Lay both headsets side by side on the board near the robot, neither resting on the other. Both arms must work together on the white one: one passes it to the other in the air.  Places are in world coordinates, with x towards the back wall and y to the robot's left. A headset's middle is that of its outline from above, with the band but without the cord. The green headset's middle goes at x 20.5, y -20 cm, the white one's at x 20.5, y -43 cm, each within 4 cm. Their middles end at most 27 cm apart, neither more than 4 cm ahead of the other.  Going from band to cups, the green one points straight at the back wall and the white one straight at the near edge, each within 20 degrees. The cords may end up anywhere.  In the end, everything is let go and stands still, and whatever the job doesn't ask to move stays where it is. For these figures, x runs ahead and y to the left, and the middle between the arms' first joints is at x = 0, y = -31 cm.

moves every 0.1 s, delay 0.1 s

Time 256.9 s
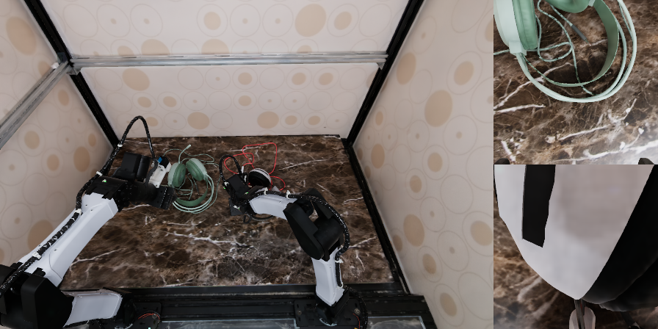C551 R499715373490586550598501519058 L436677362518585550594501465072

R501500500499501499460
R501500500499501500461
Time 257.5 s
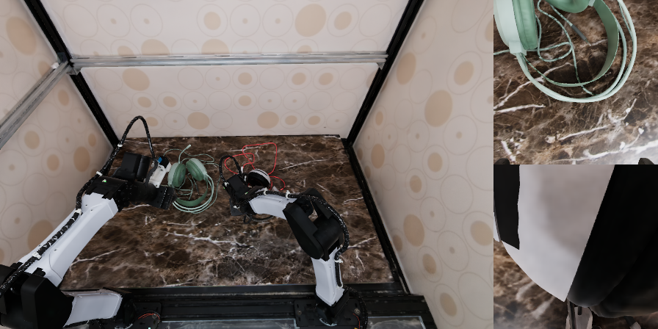C551 R499716373490587549598500519015 L436677362518585550594501465072

R501487499500499500490
R502475497500496500490
R504461492501491500490
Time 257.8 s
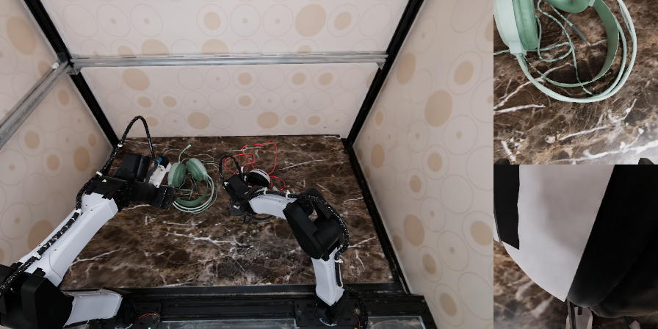C551 R499716373491587548598500519015 L436677362518585550594501465072

R505447488502486501490
R507443484503480502490
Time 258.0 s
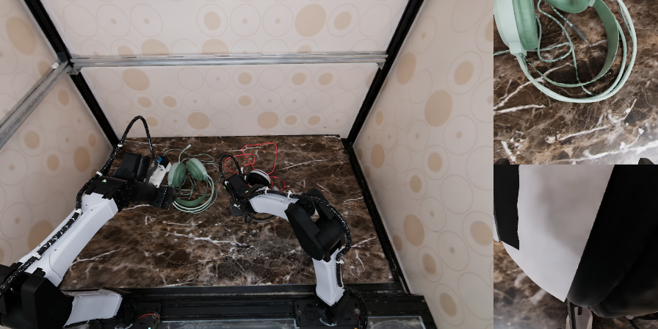C551 R500713371490589545597499523015 L436677362518585550594501465072

R507449482504474503490
R510464476504469502490
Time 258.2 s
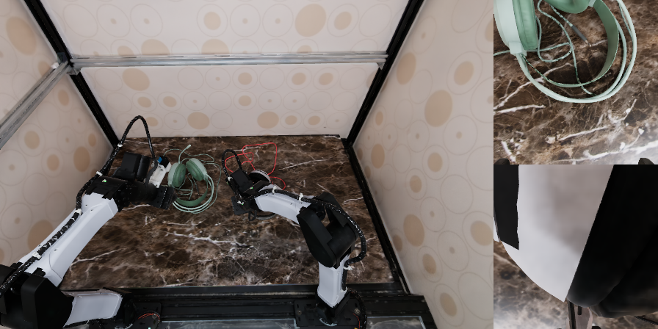C551 R501705368485588545595500531015 L436677362518585550594501465072

R510475472503465501490
R508478471504462502490
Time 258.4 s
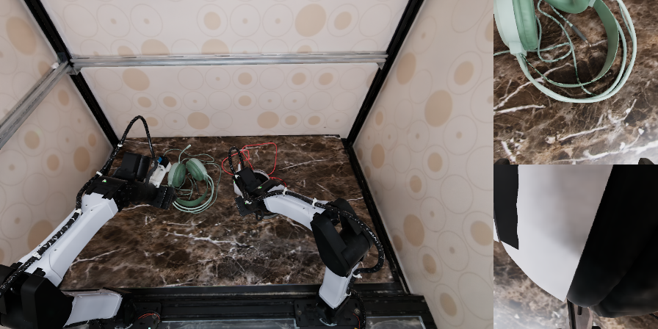C551 R504702364480589541590501543015 L436677362518585550594501465072

R505475472505461504490
R504474473506460505490
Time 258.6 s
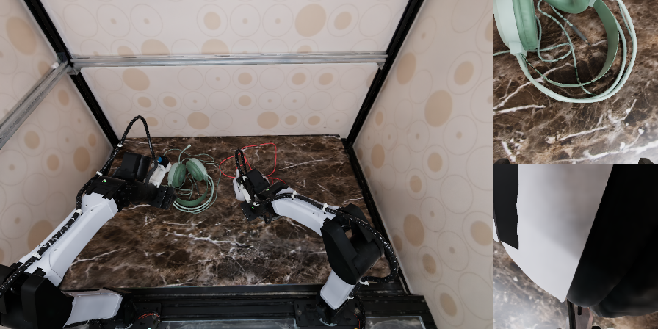C551 R508701359474590535582502557015 L436677362518585550594501465072

R503474472506459505490
R502475471506458506490 L513500498499502501500
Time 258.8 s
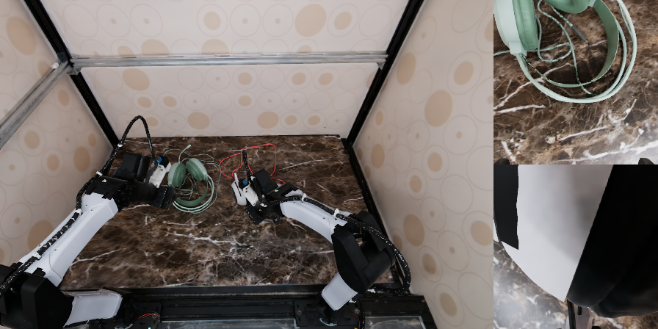C551 R510699355468590530572502569015 L436677362518585550594501465072

R502477468505457506490 L526499497498504501500
R503478465505457506490 L545499494495507503495
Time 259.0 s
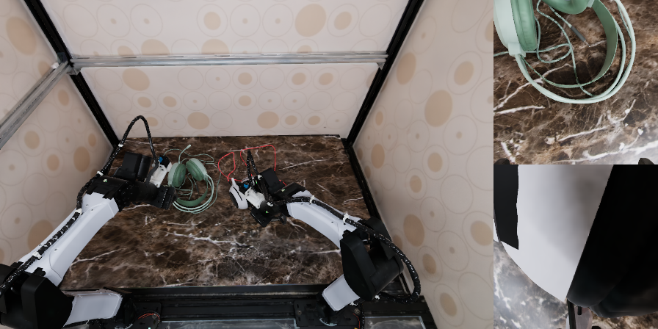C551 R513696351463590524559502581015 L438676362518585550593501464072

R503479463504457506490 L555500490493508504495
R504480462504457507490 L558501488492507505495
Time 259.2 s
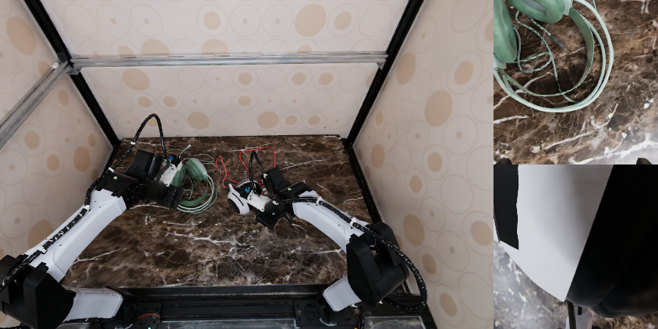C551 R515694346459590517544503590015 L447675362521585548591502458069

R504480461503457507490 L556503485491506505500
R504479461503457508490 L553504485490505506500
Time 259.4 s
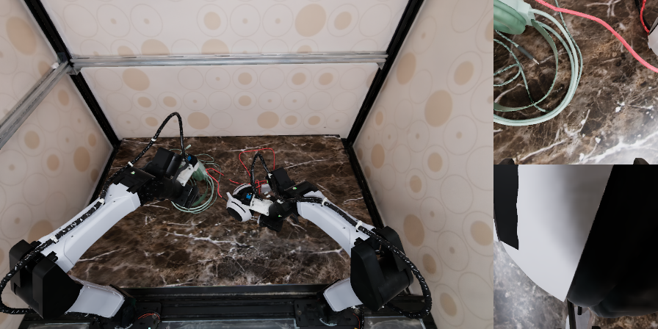C551 R518693341457590509527503596015 L460674362524587544587501451066

R503476461503457509490 L552504485490505507500
R502474464503459510490 L552504485490506508495
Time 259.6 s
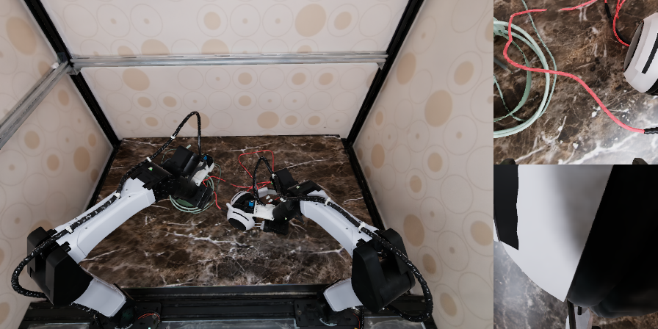C551 R521693336457590500509505599015 L471674361525588540584501446065

R500473466503462510490 L552505483490507508495
R498476471502469510490 L545506483490506508500
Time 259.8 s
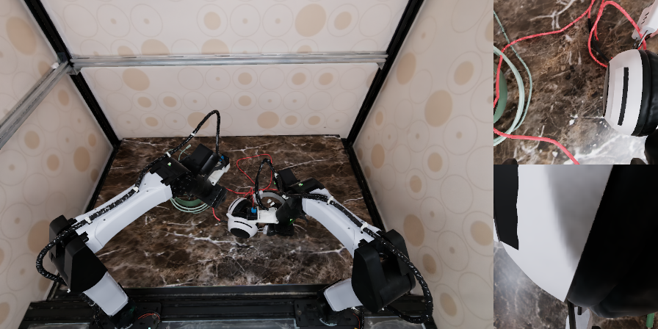C551 R523691332457590492492505600015 L482673360525590536581501442062

R497479474501475510490 L539507483490505508500
R495481481500483510490 L525507485491503508500
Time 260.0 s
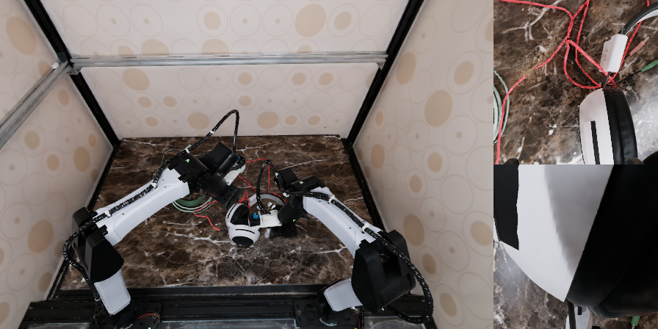C551 R524690329459590486478504597015 L492673359526591532578500437061

R493483486500489510490 L516507486492502508500
R491484490500493510490 L502508487493501507500
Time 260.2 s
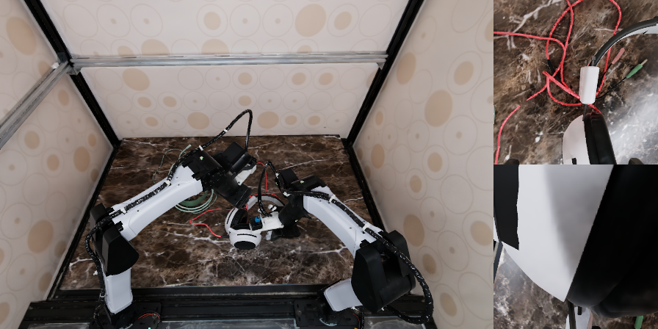C551 R525689328460590483471504596015 L499673358526592530576500435061

R490485492500495510490 L494508489494500507500
R490485493500496510490 L490509490495499506500
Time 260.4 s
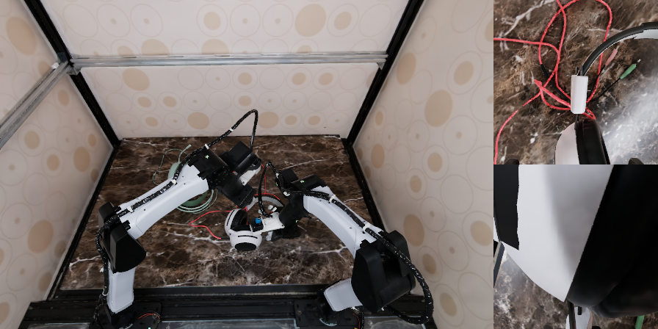C551 R525689327460590483469504595015 L501673357524593528575500434061

R490485493500497510490 L492508492496499505500
R491486494500498509490 L493508493496499504500
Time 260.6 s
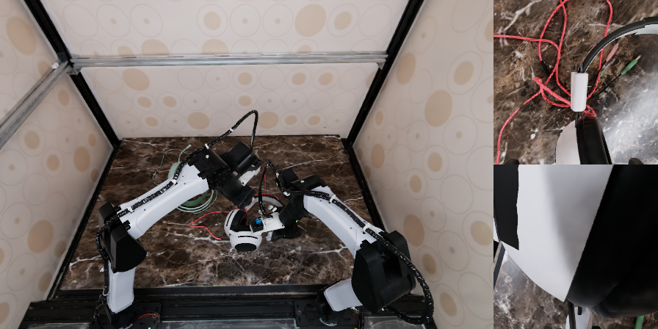C551 R525689327459589482467504594015 L500673357524593527576500434061

R492489495499499507490 L493508493497499504500
R494494497499499505490 L494507494497499504500
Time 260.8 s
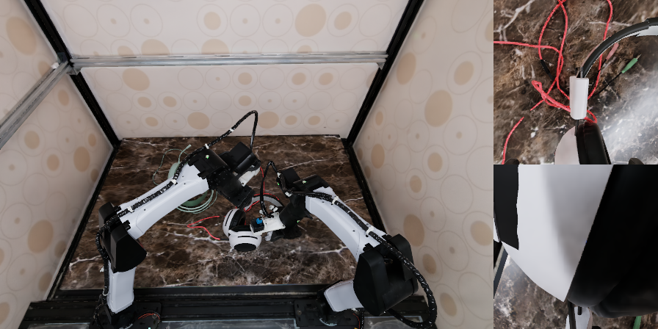C551 R524687326456588483466502594015 L500673357523594527576500435061

R496498498499500503490 L496506495498500503500
R498500499 L497505496498500503500
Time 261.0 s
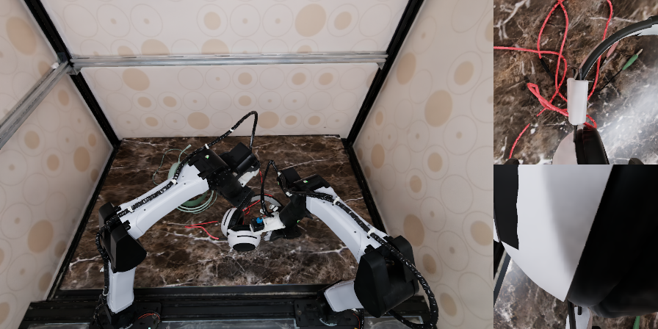C551 R523685325453587482466501594015 L499674356522594526576500435061

L498504498
L499503499
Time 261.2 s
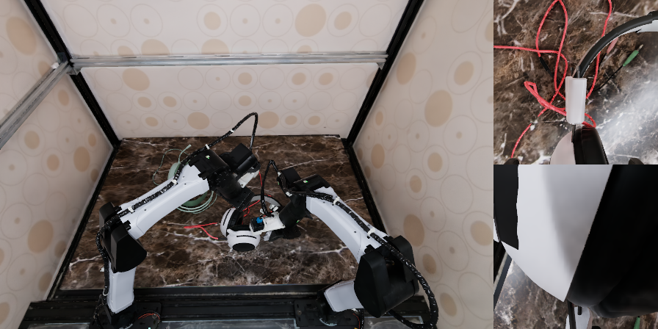C551 R523685325452586481466501594015 L499674355521595525576500435061

hold
hold
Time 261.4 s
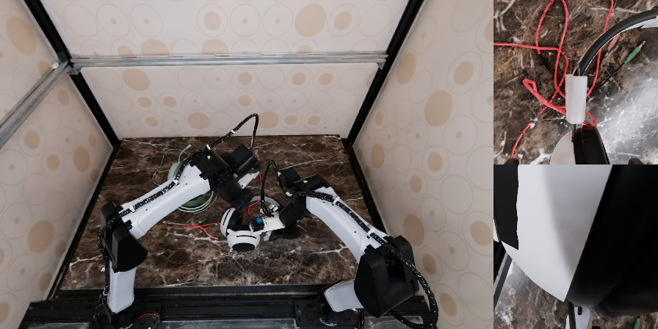C551 R523685325452586481466501594015 L498675355520595524576501435061

hold
hold
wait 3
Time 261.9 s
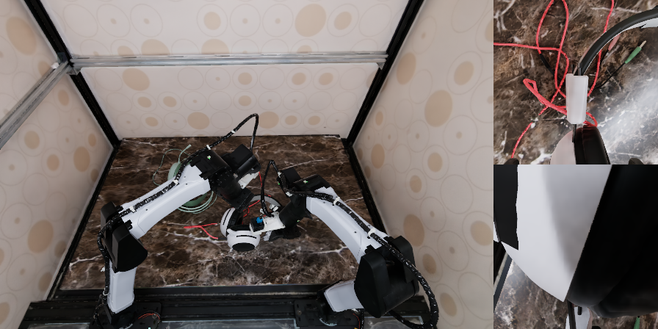C551 R523685325452586481466501594015 L498675355519595524576501435061

R501502499 L503507504501501499500
R501502499 L506514507501502499500
